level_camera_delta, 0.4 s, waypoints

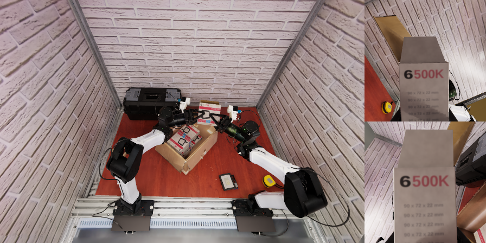R 158 561 481, -81 -14 57, 10 92 37, 49. L 108 557 493, 98 -16 16, -8 -92 -39, 38. Camera 893, 1 78 63, 100 -2 0

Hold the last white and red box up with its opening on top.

R500500500500500500486 L500500500500500500498
